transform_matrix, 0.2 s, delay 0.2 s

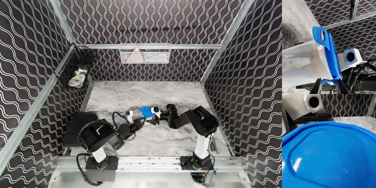R 301 3 85, 13 97 -21, 99 -13 0, 74. L 255 32 135, 68 -73 -3, -19 -22 96, 24. Camera -126 58 886, 63 0 -78, 0 -100 0
right matrix: 0.032 0.991 0.130 0.301 0.204 -0.134 0.970 0.003 0.978 -0.005 -0.206 0.085; gripper: 0.074
left matrix: 0.712 -0.187 0.677 0.255 0.643 -0.216 -0.735 0.032 0.284 0.958 -0.034 0.135; gripper: 0.024

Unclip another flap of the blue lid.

right matrix: 0.027 0.993 0.117 0.300 0.208 -0.120 0.971 0.004 0.978 -0.002 -0.210 0.084; gripper: 0.032
left matrix: 0.723 -0.163 0.671 0.257 0.634 -0.227 -0.739 0.029 0.273 0.960 -0.061 0.128; gripper: 0.018
